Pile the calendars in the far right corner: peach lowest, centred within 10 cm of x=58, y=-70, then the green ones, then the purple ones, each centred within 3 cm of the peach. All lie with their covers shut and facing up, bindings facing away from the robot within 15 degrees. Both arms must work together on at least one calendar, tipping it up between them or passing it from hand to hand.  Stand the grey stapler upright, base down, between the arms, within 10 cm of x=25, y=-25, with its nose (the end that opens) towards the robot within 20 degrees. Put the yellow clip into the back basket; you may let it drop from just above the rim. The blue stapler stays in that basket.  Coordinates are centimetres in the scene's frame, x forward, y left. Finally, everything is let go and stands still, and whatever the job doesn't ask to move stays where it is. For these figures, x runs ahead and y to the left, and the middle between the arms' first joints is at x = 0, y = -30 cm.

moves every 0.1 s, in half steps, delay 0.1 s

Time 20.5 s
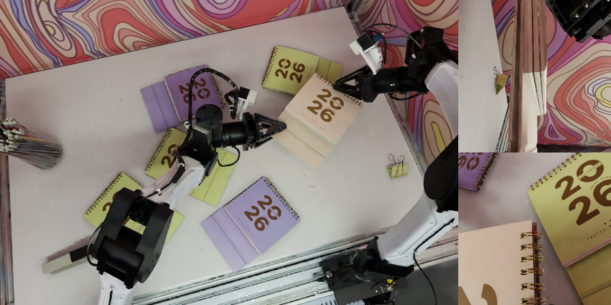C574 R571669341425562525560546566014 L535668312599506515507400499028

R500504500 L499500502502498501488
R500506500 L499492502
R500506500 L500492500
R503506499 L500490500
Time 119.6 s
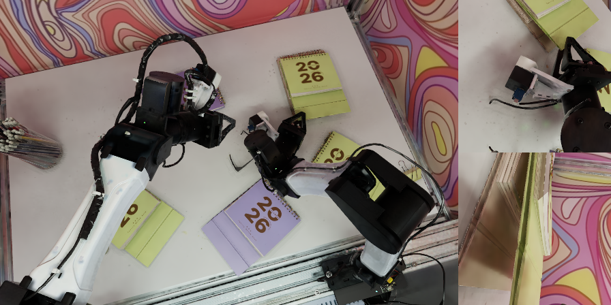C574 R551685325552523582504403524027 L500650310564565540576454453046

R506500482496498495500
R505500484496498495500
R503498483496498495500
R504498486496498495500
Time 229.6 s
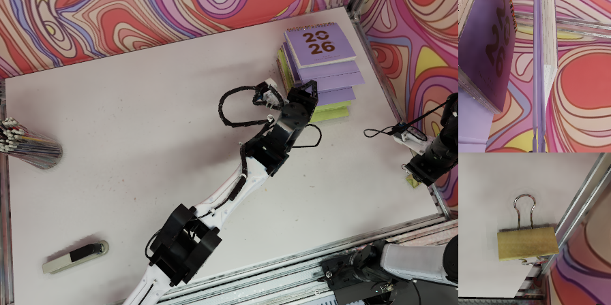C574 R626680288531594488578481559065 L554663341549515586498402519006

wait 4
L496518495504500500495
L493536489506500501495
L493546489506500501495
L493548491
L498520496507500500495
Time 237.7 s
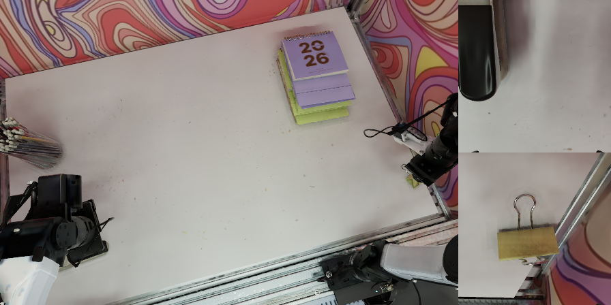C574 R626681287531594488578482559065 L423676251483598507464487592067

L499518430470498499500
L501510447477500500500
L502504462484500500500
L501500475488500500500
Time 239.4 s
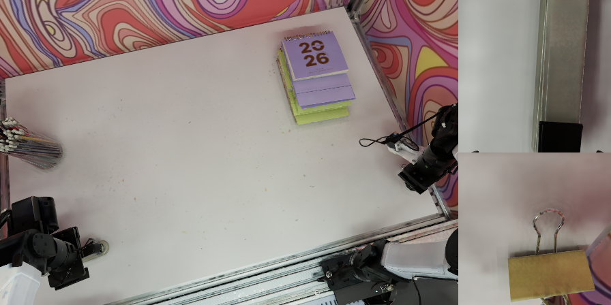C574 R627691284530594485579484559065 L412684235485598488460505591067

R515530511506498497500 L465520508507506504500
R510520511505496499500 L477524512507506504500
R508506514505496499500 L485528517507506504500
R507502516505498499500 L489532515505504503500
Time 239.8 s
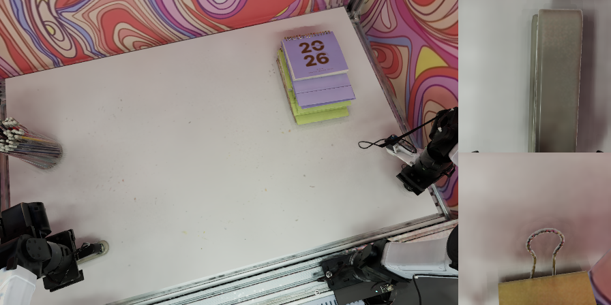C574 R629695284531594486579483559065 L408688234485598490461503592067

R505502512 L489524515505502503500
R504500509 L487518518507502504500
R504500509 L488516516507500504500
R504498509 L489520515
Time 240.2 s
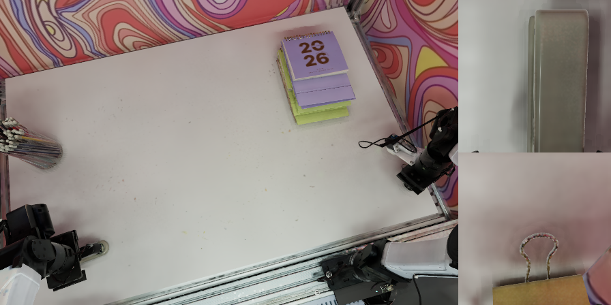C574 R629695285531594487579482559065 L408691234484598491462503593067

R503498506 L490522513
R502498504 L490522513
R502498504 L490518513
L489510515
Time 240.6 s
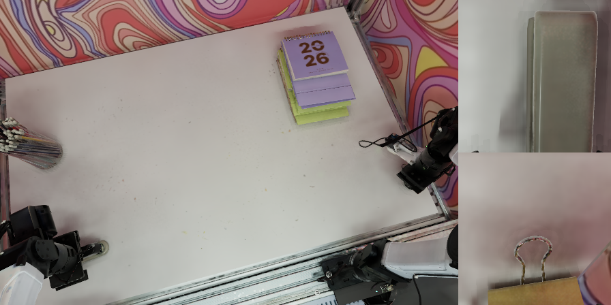C574 R629695285531594488579482559065 L408694233484598491462503593067

L492506514
L492504514
L493504512
L494504510
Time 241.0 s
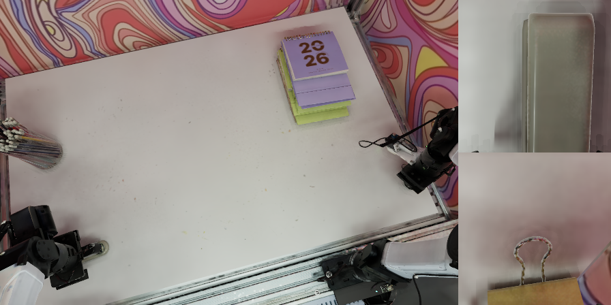C574 R629695285531594488579482559065 L407695234484598492462502593067

L495502509
L497500505
hold
hold
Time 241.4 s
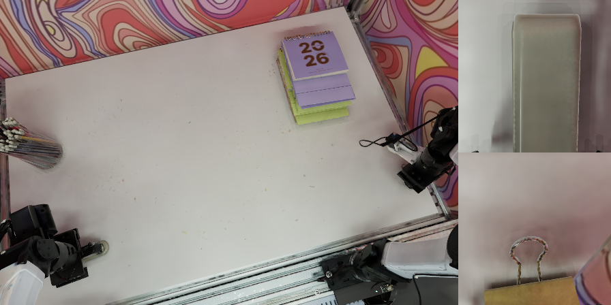C574 R629695286531594488579481559065 L407695235483598493462500593067

hold
hold
R498500499500500500493 L500500500500500500486
R498500499500500500493 L500500500500500500486
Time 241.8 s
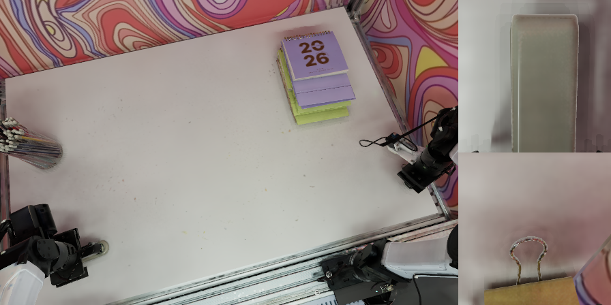C574 R629695286531594488579481559064 L406695235483598493462500593065

R500500500500500500495 L500500500500500500493
hold
hold
hold
R500500500500500500492 L500500500500500500485
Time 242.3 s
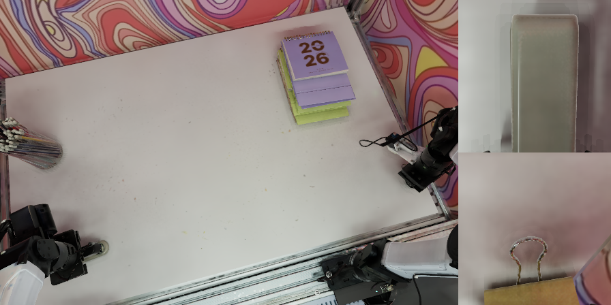C574 R629695286531594488579481559059 L406695235483598493462500593055

R500500500500500500492 L500500500500500500485
L500500500500500500493
hold
hold
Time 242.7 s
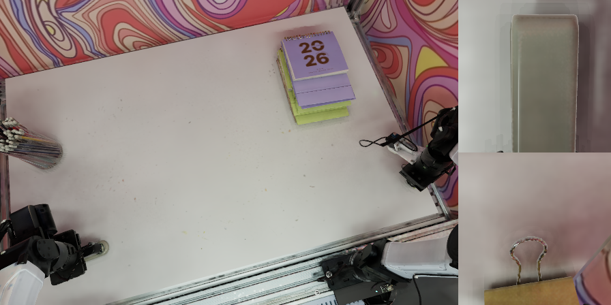C574 R629695286531594488579481559051 L406695235483598493462500593040

hold
R500500500500500500492 L500500500500500500485
R498500499500500500492 L500500500500500500485
R500500500500500500494 L500500500500500500492
R498500499500500500495
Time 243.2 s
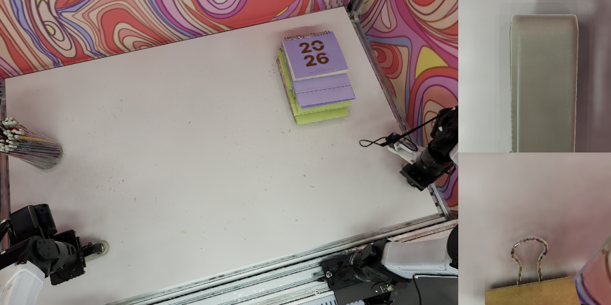C574 R629695286531594488579481559049 L406695235483598493462500593026

R498500499500500500495
R498500499500500500505
R498500499500500500490 L500500500498500499486
R500500500 L500500500498500499486
L501500498498500499488
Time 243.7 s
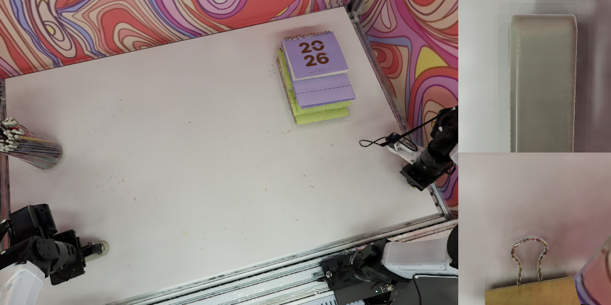C574 R629695286531594488579481559048 L406695235483598493462500593024

L501500498498500499488
L501500498498500499488
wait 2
R500490500 L501490498
R500480500 L501480498
R500462500 L501460498
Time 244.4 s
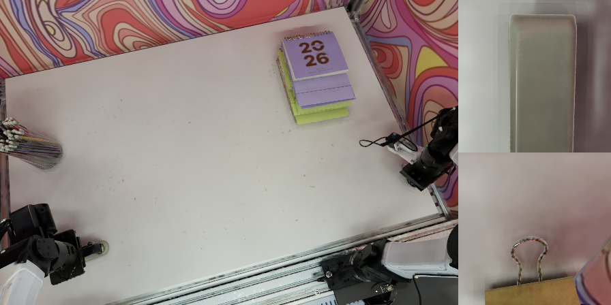C574 R629695286531594488579482559048 L407695235484598492462501593024

R500442500 L498442503
R482428510510498503490 L513434517505512503490
R461422519517498510490 L531436523507524504490
R450430522520498514490 L543444521505530503490
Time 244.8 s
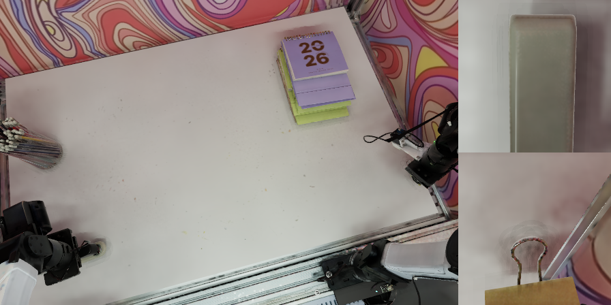C574 R629688287531595490579481559048 L407690235484598491464503593024

R438434526524498519490 L550456522504534500490
R433436528525500521490 L549462524506534501490
R435438527525500521490 L548468526506534501490
R435434532526502522490 L547470530508534502490
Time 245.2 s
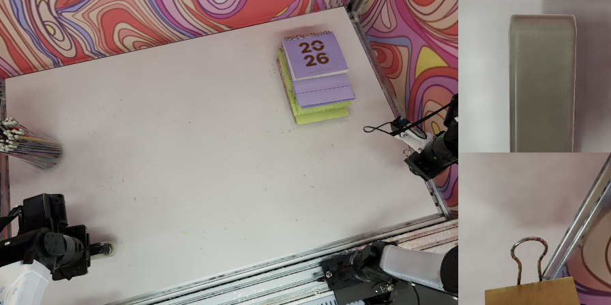C574 R621678292523597502578480559048 L415686238483598492482505598024

R434434533528502523490 L548474533509534501490
R435436532526502522490 L545476534509532501490
R434432533529500522490 L548478533509534501490
R434430533531500523490 L551480535509534501490
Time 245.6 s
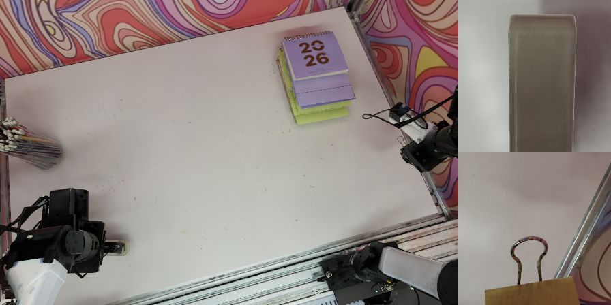C574 R612669297514598514579481558048 L423684242482598496500504600024

R437432533529502522490 L550484534507534500490
R436430534530502524490 L550486534507534500490
R434428538530500524490 L550484537508534498490
R436430534530500524490 L550484537510534499490
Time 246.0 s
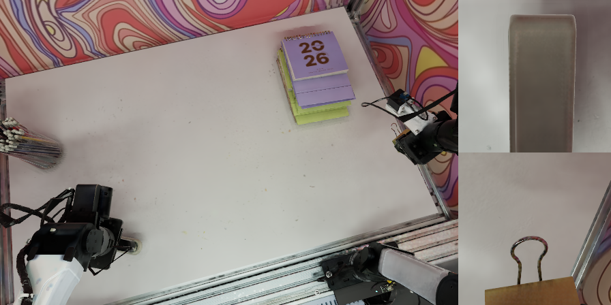C574 R604661301504596526581481556048 L431684245482598498519505598024

R435426536531500525490 L553482540511534497490
R434422538531500525490 L556482542511536497490
R437424537532500524490 L556482542511534497490
R436420539532500524490 L560482544511534497490
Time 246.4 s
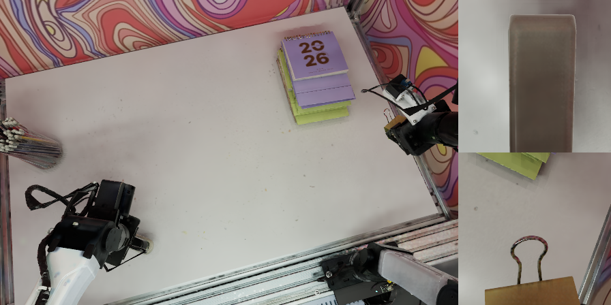C574 R595652306494593537582483555048 L438684248482598501537506593024

R435418540533500526490 L561482543512536495490
R439416545536500526490 L559482542512534495490
R438412547538500527490 L561482543512536495490
R438408547538500527490 L564480542510536494490
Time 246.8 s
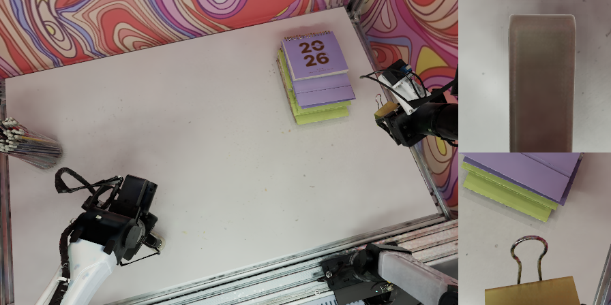C574 R586644310484587547583486555048 L447683252482598504553506585024

R440406546539500525490 L562480541510536494490
R439402548540498526490 L565480540511536493490
R438400547540498526490 L567480539511538493490
R440400546540498526490 L567480539510536492490
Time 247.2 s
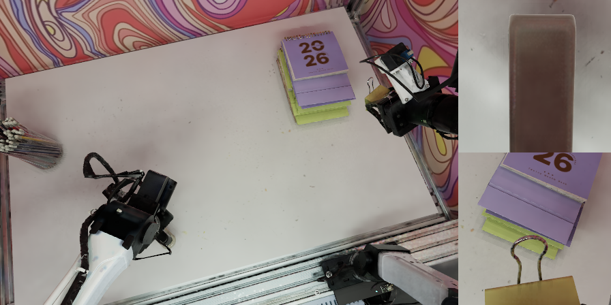C574 R577636315475579556583488554048 L454683256483598507567506574024

R439396548541498529490 L569482540510538492490
R439392548541498529490 L572484540510538492490
R440392546541498529490 L571484537510536492490
R438388547541496529490 L575490537509538489490
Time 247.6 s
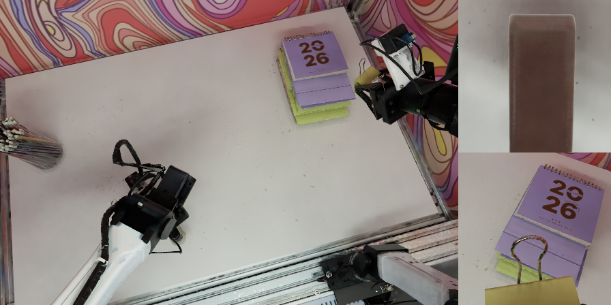C574 R569627320467569565584490554048 L463683260485598510580506560024

R439390548541496529490 L577496538509538489490
R442394547539496528490 L575500537509538489490
R441394549539496528490 L579508539509538489490
R438394550538496529490 L581514540509540489490
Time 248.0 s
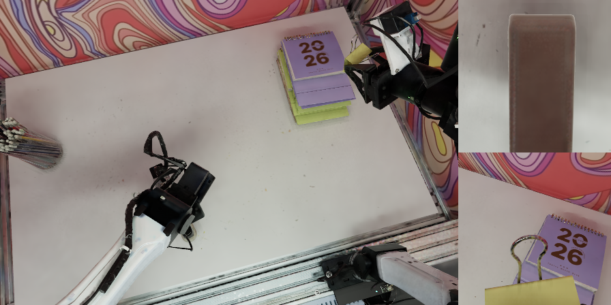C574 R560617325458556572583492555048 L471686263487598511589507545024

R442392547538496529490 L580516542510538487490
R440388546540496530490 L568518535510528487490
R441384544542496531490 L552516530511520485490
R443386541541496529490 L542514527512512488490
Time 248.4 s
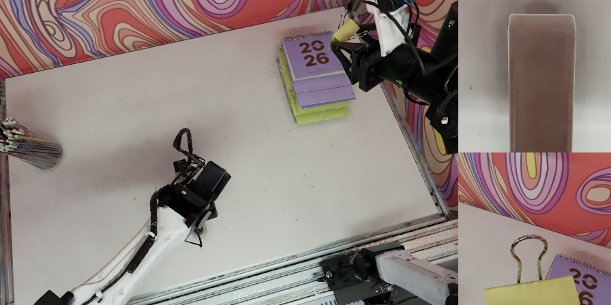C574 R551608330451543576583495556048 L478692266489599512595507530024

R443382541543496530490 L533512522512508488490
R444378539542496531490 L529516514509506489490
R448380537542498531490 L523514509508506491490
R448378537542498531490 L523506509506504490490
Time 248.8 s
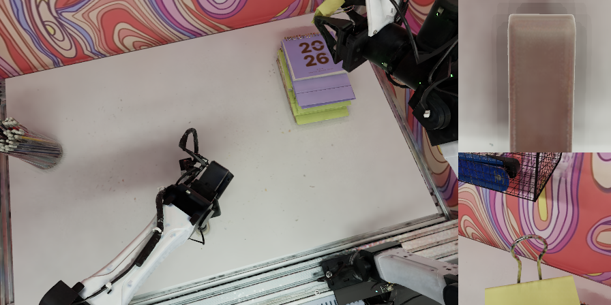C574 R542599336445528578581497559048 L480695268491598515596505527024

R448376537544498532490 L520504505504504493490
R452378534542498531490 L520502502502504492490
R451378532543500534490 L519502499501504494490
R452376530544500535490 L517502498501504494490
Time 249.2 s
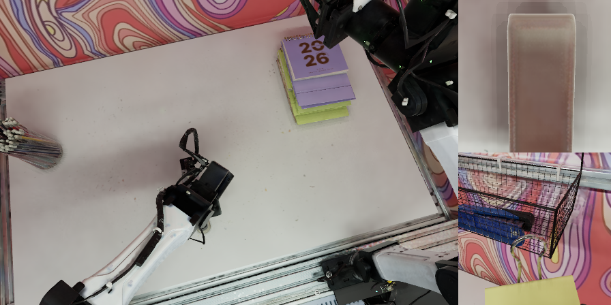C574 R533589342439512579579498561048 L481695269492598516596504527024

R454378527543500534490 L517502498501504494490
R454380531543500537490 L516502500501504494490
R455382534543500537490 L514502499501502494490
R457388530542500536490 L510502499
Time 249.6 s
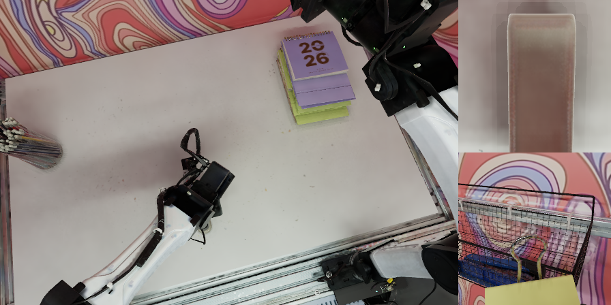C574 R523579348437494578578499563048 L482695269493598517597503525024

R459412538535500532490 L505502499
R465432544530500527490
R468454551524502523490
R471474553518502517490
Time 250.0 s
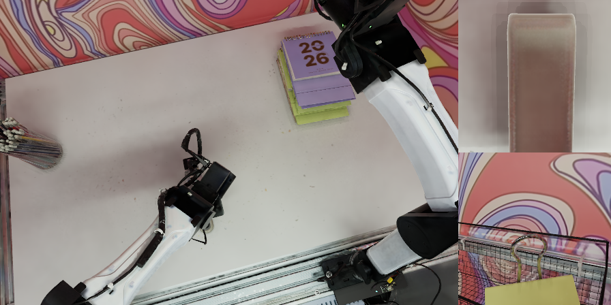C574 R515573356437479575576500564048 L483695269494598517597501525024

R485474530515504514490
R488474525514502513490
R490468522515502514490
R486464524515502514490
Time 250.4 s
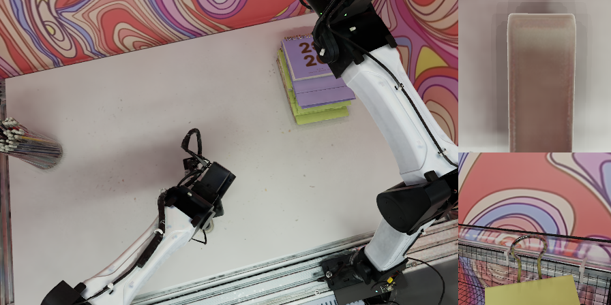C574 R510576364437477575577501564048 L483695269495598517597501525024

R490474517512502512490
R491480516510502511490
R493480512508502510490
R493478512510504511490
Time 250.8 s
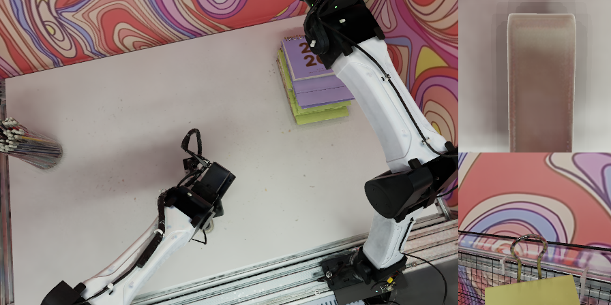C574 R508576368438475574576500564048 L483695269495598518597501525024

R493482512508504510490
R493486512507502509490
R493486512508502507490
R495486513506502506490
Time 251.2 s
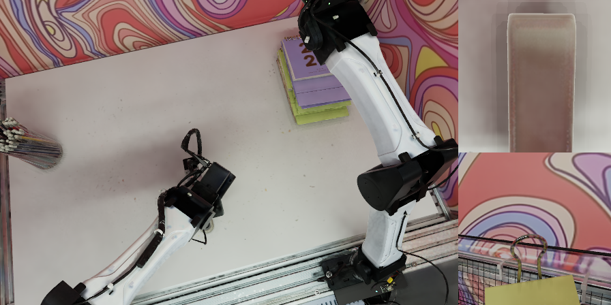C574 R507576370438473574577500564048 L483695269495598518597501525024

R495488509505502507490
R497486505505502507490
R499488502505502507490
R500486500505502507490
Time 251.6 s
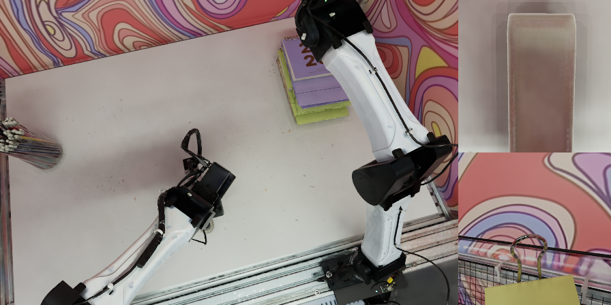C574 R506577372438473574577500564048 L483695269495598518597501525024

R500484500505502507490
R500486500505502507490
R501484498506502506490
R501486498506502506490
R504486498505502503490
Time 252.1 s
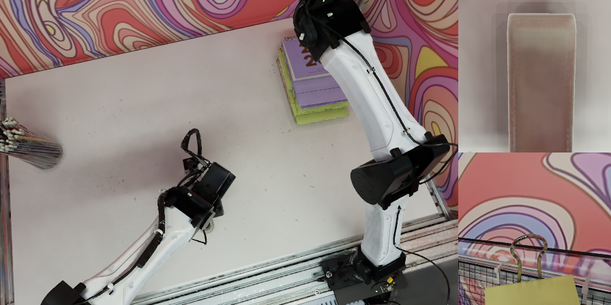C574 R506576372439472574577501564048 L483695269495598518597501525024

R504488498
R501492498
hold
hold
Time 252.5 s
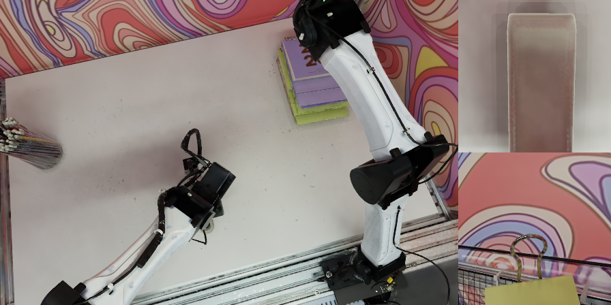C574 R506574372440469574577501563048 L483695269495598518597501525024

R499506502
R499506502
R499506502
R499506502
R499506502
R499506502
R499506502
R499506502498500499508 L500500500500500500514
R499506502
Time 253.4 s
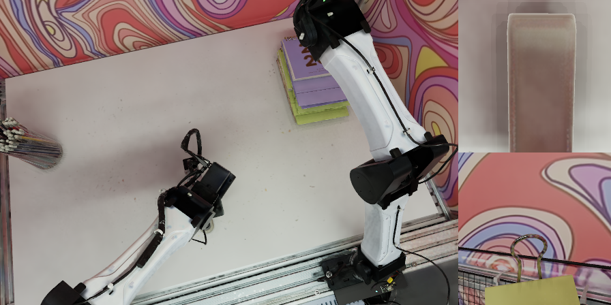C574 R506574372440469574577501563048 L483695269495598518597501525025

R499506502
R499506502 L502494508503500499490
R499506502 L503492511504500500489
R499506502 L503492511503500499494
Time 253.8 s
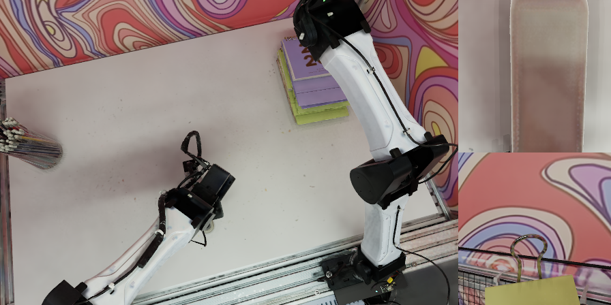C574 R506574372440469574577501563048 L483696268495599516597501525030

R499506502 L501492510
R499504502 L501492510
L499494509
R500502500500500500514 L499496506502500501514
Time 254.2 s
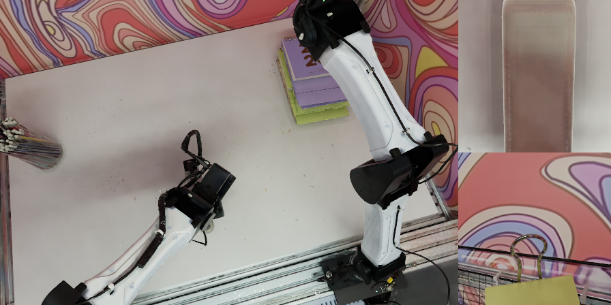C574 R506575372440469574577501563048 L483696268495599516597501525027

R500502500500500500507 L499498506502500501514
L500500504502500501508
R501496498
R501494498
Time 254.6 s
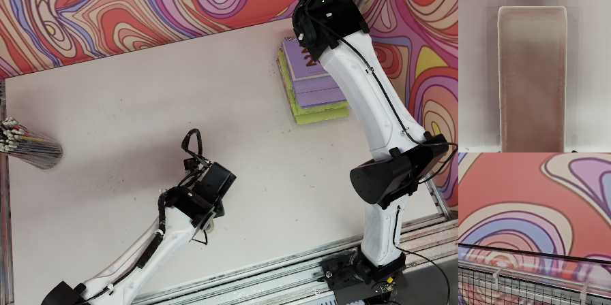C574 R506575372440470574577501563056 L484695269496598517597500525040

R501494498
R501496498
R501496498502500501510 L500502500500500500515
R501496498502500501510 L500502500500500500515
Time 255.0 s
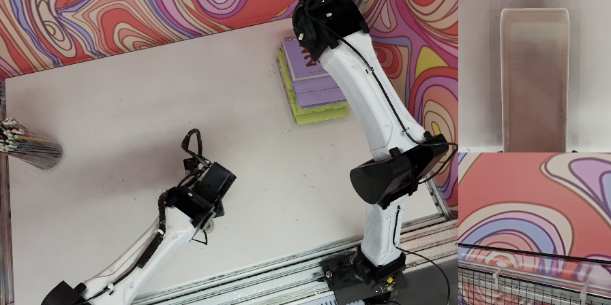C574 R506575372440470574577501563058 L483695269495598517597501525044

R501496498500500500506 L500502500500500500508
R501496498
R501496498
R501496498
R501496498500500500505 L498500499500500500505
R501496498502500501505 L498500499500500500505
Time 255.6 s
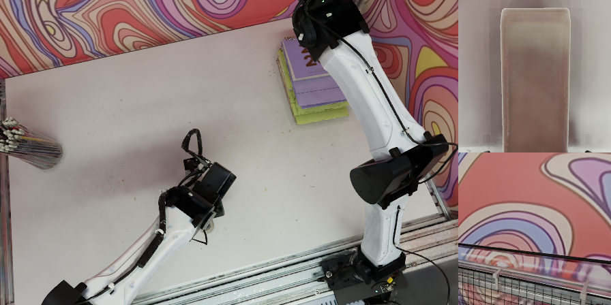C574 R506575372440470574577501563066 L483695269495598517597501525056

R501496498
R501496498
R501496498
R501496498
R507492488 L499484497
R513488478 L499466497
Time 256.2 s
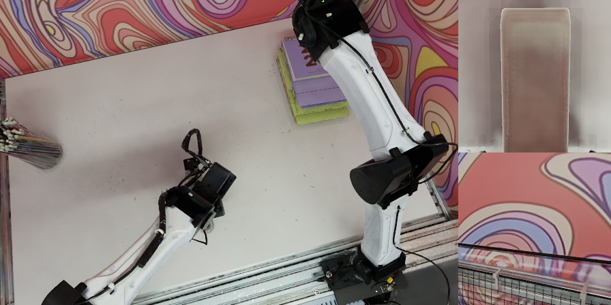C574 R506575372440470574577501563069 L483695269495598517597501525059

R525478454 L501438498
R540448428 L502410501
R549430413507500504500 L497394501
R553416406510500506500 L487392495
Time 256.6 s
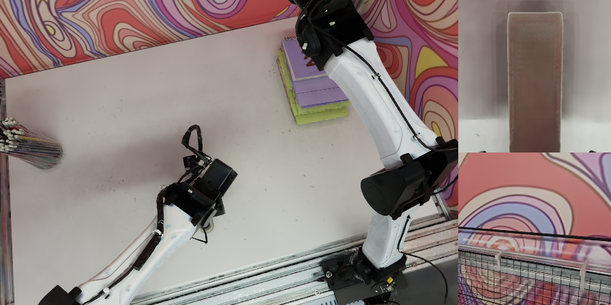C574 R508579369439475575578502563069 L484689269494599516597501525059

R553420406510498506500 L465410484
R552434412507498504500 L449424477
R535458440 L434440475
R520476465 L433452477
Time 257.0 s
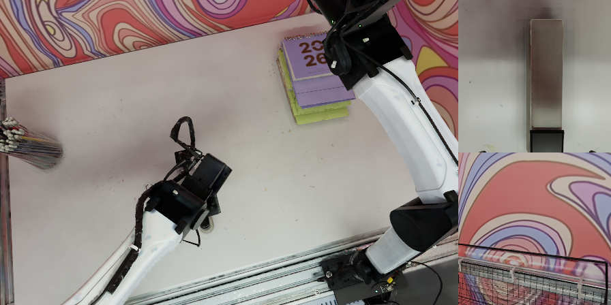C574 R515568355440470574578501563069 L480677268495598518597500526059

R510492487 L441464477
R504506498 L459478478
R505504496 L469482482
R505502496 L472484484
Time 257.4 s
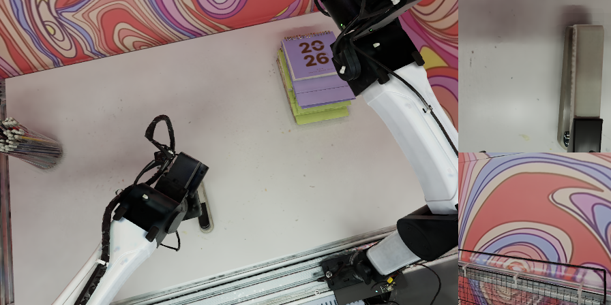C574 R516566353440469574577501563069 L472673267494598518596501526059

R507496495 L472482484
R506492494 L476480486
R506490494 L480480486
R503492495 L480482486
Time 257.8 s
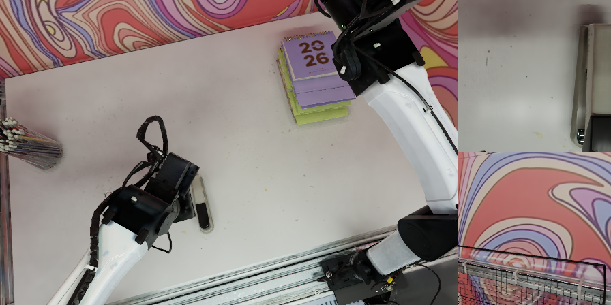C574 R516567353440470574577501564069 L468671266493598517597502526059

R502496497 L480484486
L480484486
L486486487
L493488489
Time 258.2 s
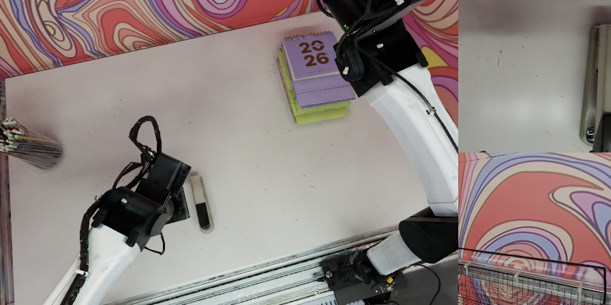C574 R516566352439470574577501564069 L465670265493598517597502526059

L497490489
L499492490
L499490490
L500492493
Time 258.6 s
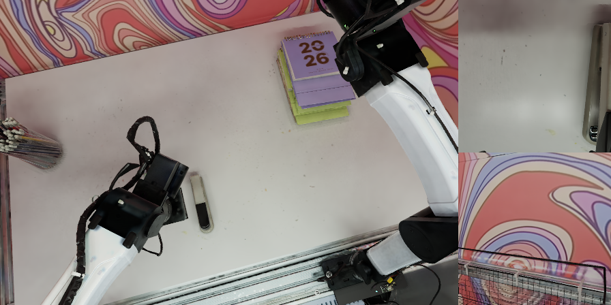C574 R516566352439470574577501564069 L464670264493598517597502525059

L500494496
hold
hold
hold
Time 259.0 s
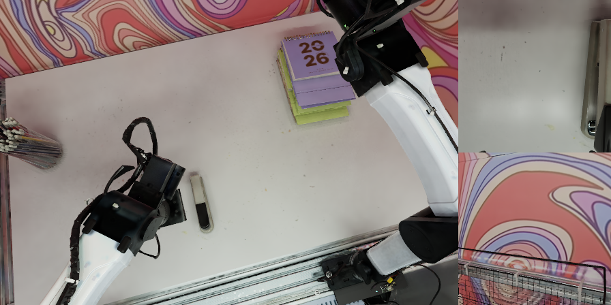C574 R516566352439470574577501564069 L464669264495598517597500525059

hold
hold
hold
hold
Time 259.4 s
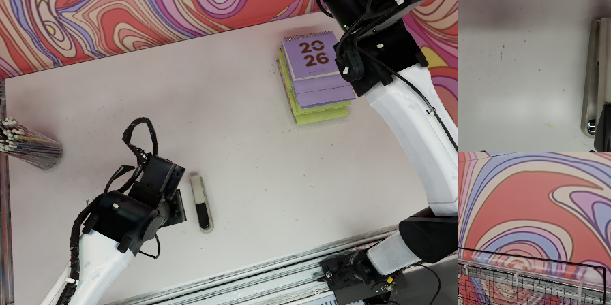C574 R516566352439470574577501564069 L464669264495598517597500525059

hold
hold
hold
hold
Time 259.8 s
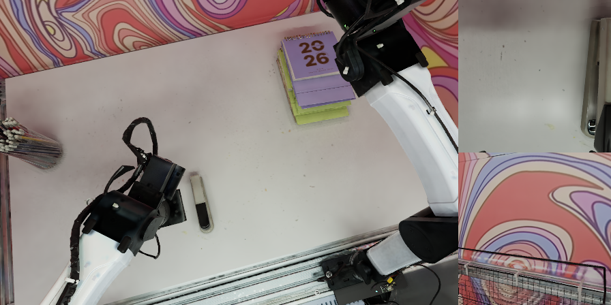C574 R516566352439470574577501564069 L464669264495598517597500525059

hold
hold
hold
hold
